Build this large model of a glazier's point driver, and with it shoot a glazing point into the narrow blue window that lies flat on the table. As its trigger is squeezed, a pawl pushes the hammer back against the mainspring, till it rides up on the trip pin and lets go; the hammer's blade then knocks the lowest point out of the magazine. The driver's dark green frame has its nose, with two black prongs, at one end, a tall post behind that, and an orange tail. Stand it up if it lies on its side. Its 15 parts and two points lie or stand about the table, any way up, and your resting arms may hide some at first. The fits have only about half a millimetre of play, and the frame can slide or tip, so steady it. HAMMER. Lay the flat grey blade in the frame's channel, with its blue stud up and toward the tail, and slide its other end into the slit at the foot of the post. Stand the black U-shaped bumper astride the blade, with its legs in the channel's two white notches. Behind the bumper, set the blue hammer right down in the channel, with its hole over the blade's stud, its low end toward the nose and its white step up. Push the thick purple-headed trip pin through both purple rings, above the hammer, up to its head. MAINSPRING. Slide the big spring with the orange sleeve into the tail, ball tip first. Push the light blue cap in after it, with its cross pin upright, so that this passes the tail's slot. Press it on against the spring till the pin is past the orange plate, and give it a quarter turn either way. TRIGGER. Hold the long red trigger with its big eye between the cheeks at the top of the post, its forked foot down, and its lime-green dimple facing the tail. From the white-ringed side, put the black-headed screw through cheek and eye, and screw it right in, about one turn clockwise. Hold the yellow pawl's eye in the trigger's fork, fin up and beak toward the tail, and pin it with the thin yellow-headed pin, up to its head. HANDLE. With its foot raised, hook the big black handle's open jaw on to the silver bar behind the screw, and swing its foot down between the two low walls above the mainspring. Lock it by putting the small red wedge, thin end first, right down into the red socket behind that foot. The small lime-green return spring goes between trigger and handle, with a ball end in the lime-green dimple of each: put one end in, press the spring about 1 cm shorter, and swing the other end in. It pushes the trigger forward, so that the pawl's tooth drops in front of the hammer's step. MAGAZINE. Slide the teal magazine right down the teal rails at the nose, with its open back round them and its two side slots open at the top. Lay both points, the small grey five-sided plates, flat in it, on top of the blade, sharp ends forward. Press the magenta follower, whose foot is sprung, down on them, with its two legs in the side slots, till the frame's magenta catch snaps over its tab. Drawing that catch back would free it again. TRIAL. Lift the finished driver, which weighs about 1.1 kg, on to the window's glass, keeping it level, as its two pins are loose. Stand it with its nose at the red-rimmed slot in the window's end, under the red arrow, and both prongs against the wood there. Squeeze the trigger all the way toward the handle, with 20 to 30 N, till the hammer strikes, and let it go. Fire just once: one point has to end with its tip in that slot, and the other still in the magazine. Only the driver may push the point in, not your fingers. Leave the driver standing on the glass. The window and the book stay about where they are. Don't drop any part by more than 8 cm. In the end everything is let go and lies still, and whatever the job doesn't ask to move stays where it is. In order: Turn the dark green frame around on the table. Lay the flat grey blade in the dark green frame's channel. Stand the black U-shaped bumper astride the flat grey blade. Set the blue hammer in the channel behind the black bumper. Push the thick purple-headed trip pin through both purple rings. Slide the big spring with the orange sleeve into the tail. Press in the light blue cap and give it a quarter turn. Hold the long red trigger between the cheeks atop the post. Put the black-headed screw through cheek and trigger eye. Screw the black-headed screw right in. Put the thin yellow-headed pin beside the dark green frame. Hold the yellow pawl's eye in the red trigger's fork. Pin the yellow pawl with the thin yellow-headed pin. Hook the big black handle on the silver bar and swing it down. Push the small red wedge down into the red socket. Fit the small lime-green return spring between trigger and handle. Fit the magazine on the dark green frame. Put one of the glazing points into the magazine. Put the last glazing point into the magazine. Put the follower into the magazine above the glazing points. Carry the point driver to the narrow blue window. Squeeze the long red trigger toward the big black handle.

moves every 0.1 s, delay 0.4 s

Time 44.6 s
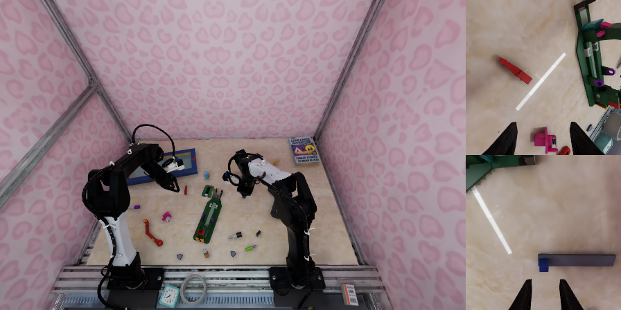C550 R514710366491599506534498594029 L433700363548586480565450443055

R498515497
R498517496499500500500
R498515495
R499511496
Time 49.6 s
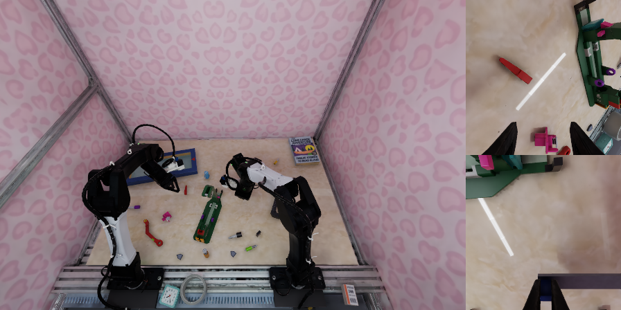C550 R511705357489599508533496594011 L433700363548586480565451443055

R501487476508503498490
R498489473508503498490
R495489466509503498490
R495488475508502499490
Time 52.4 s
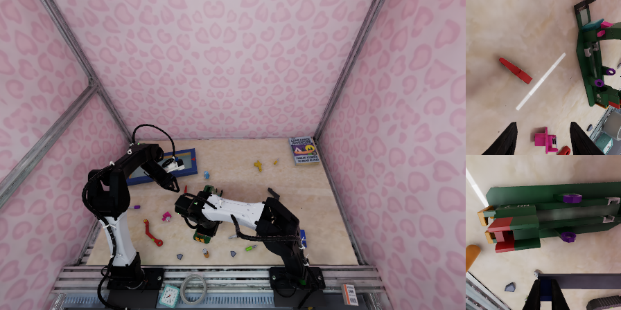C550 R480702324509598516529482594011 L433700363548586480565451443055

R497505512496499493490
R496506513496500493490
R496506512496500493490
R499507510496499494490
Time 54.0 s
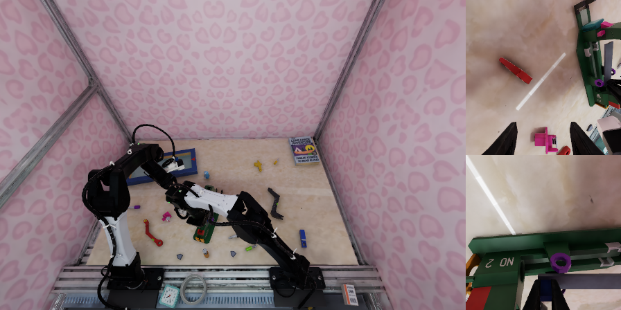C550 R470710332516598506528490595011 L433700363548586480565451443055

R506504503
R506504503
R506504503
R504502502
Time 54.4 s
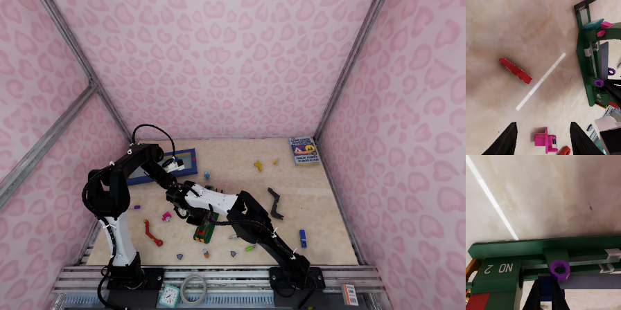C550 R469711333515599506528490595011 L433700363548586480565451443055

R502501502
hold
hold
R500501501
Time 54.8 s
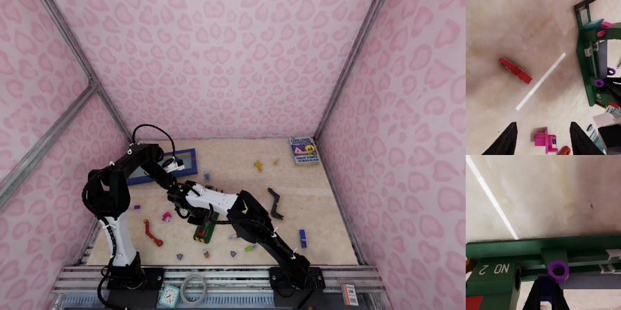C550 R471712333516599505528491596011 L433700363548586480565451443055

R501501501
R501503502500500498490
R501505502
R501506502
R500503503
R499501503
R499502503
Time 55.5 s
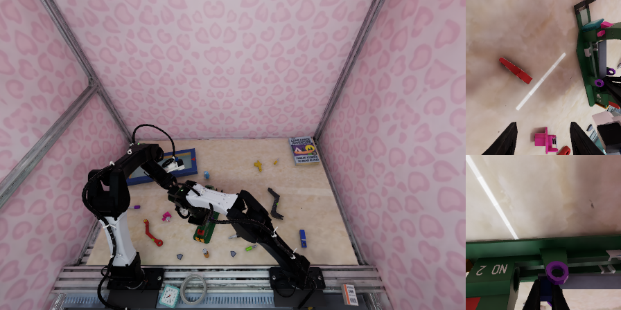C550 R471713333517598504527491596011 L433700363548586480565451443055

R499503503
R500503503
R500503502
R500503502
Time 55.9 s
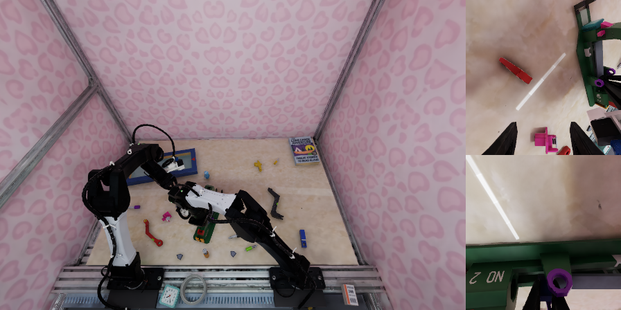C550 R471714333517598504527491596011 L433700363548586480565450443056

R500503502
R500503502
R500503502
R500502502
R499502501
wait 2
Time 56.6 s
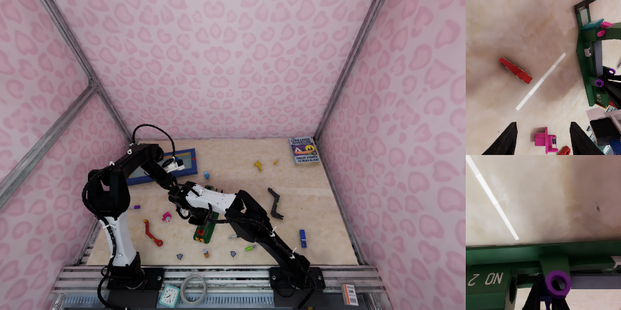C550 R471715334518598504527491596011 L433700363548586480565451443056

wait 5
R499501500501500501490
hold
R498501500501500502490
R498502500501500503490
R497502500501500504490
R496502500501499504490
R496502501501499504490
R495502501501499504490
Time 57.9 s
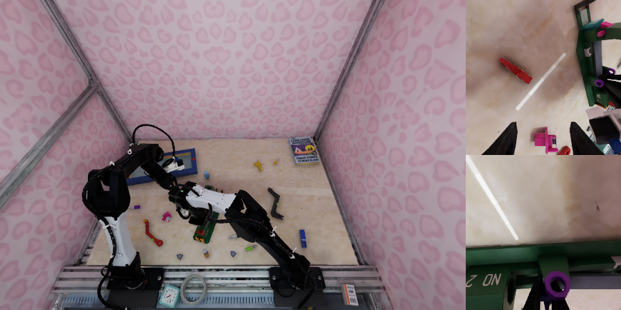C550 R471715334517598505527491596011 L433700363548586480565450443056

R495503501501500505490
R495503501501500505490
R496503500501500505490
R496503500501500505490
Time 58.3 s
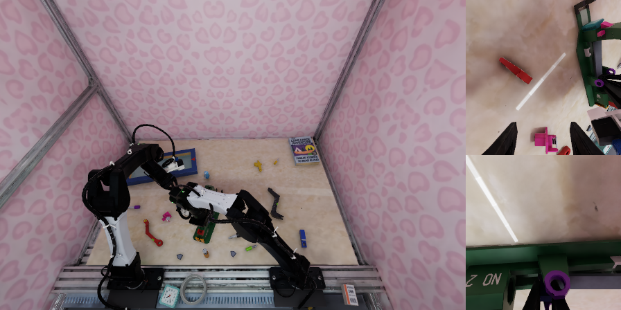C550 R471715334515599506527490596011 L433700363548586480565450443056

R496503500501500505490
R495504501500500505490
R495504501500499505490
R495504500500499505490
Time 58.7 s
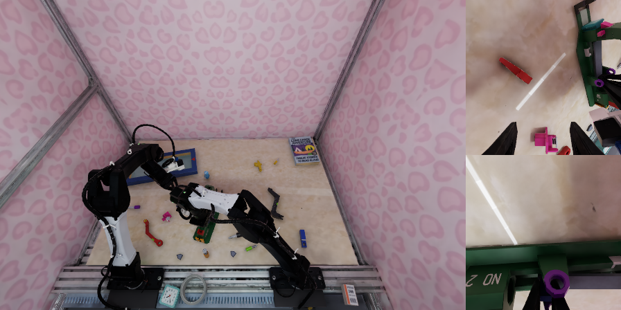C550 R471715334512599507527489596011 L433700363548586480565450443056

R496504500500500506490
R496505500500500506490
R496505500500500506490
R496505501499500505490
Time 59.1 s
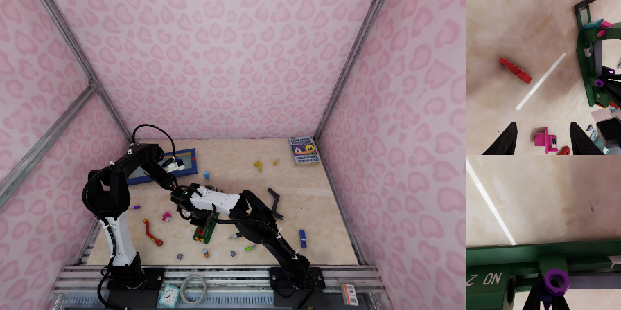C550 R471715334510599509527489596011 L433700363548586480565450443056

R496506501499500505490
R496506501499500505490
R497506501500500506490
R497506501499500505490
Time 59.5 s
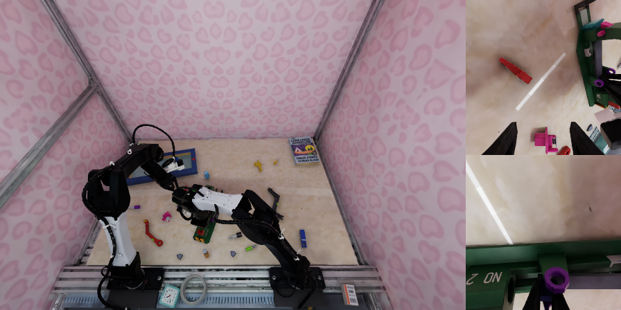C550 R471715334506599510526488596011 L433700363548586480565450443056

R497506501499500505490
R497507501499500505490
R497507501499501505490
R497507501499501505490
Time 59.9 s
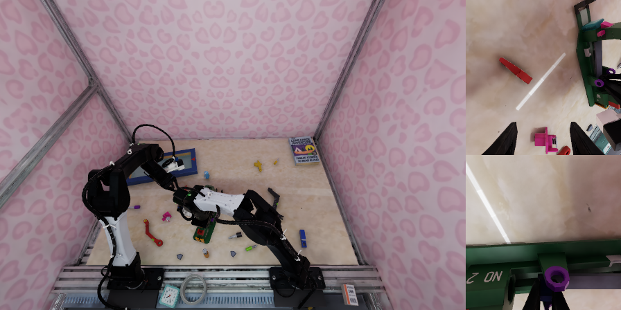C550 R471714334504599512526488596011 L433700363548586480565450443056

R497507501499501504490
R497507501499501503490
R497507501
R497507501
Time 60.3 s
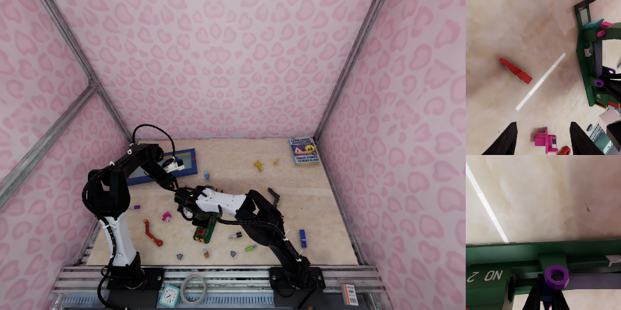C550 R471714334501599512526488596011 L433700363548586480565450443056

R497507501498500502490
R497507501498500502490
R497507501498501502490
R497507501
R497507501
R497507501
R497507501
R497507501
R497507501
R497506501
R498505502498502501490
R499504502497502499490
R499502502497503498490
R498502501496502497490
R497502498496502496490
R496495497497501497490
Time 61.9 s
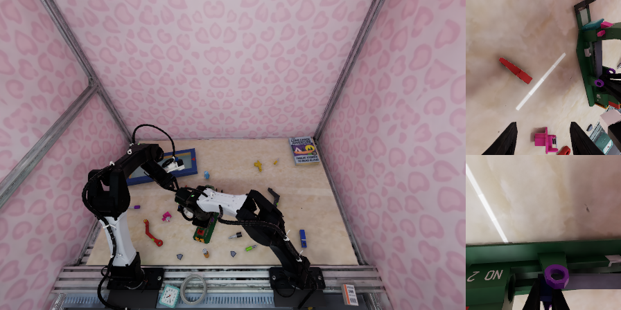C550 R471714334500599512526488596011 L433700363548586480565450443056

R497495497497501497490
R498496497498501498490
R499496497
R499496497
